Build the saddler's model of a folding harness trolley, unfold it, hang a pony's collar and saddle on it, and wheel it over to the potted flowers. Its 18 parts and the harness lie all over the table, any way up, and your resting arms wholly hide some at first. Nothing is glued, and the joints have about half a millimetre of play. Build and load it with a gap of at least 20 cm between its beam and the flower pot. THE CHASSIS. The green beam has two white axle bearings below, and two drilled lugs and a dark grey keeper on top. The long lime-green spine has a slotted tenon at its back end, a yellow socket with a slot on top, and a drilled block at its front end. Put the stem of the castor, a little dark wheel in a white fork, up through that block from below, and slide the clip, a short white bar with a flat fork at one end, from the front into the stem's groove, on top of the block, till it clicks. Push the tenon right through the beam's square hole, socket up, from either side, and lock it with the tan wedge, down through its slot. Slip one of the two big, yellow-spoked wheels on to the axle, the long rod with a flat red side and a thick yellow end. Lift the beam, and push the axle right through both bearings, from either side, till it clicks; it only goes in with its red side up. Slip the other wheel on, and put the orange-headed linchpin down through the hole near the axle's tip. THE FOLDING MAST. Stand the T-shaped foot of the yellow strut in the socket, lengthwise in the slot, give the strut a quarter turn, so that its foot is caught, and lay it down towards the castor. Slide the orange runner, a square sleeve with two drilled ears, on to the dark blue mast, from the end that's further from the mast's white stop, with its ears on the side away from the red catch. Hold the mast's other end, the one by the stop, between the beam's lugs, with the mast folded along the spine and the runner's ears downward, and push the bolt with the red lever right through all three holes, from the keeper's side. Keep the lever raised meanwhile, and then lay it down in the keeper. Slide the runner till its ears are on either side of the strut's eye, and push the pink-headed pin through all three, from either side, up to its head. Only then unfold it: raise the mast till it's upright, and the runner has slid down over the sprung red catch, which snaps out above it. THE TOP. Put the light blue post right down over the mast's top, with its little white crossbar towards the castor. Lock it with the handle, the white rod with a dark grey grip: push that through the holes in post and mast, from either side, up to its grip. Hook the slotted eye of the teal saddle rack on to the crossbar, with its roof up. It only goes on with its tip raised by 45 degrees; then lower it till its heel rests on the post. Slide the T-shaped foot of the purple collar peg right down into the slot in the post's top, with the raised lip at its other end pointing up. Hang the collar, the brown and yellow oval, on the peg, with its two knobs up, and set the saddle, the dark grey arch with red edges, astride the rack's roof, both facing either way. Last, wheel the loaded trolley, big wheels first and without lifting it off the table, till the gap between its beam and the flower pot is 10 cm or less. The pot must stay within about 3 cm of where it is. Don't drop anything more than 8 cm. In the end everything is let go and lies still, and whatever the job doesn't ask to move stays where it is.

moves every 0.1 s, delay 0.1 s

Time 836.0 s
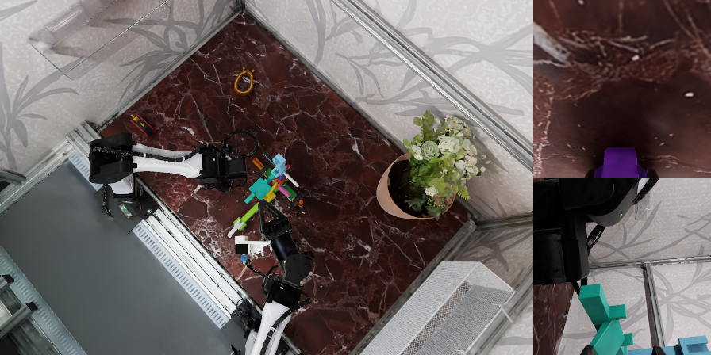C578 R497724278455501589509401506032 L462792303500600499596500471026

R500495499497501503500 L499501500
R499490498495502507500 L499502500
R498481496491503512500 L499502500500500500521
R497469496489505515500 L500501500500500500521
R495465496487506518500 L501500500500500499519
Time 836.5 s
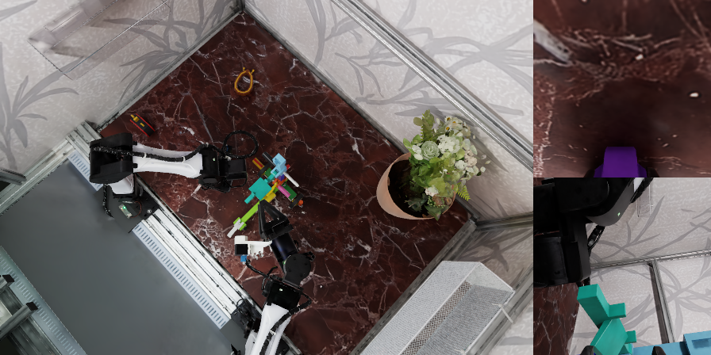C578 R497722277456503590516402511032 L461792303500600499596500471035

R491471497484506520500
R490482499481507522500 L501496500
R490488500480508522500 L501491500
R490492500480510522518 L501487500
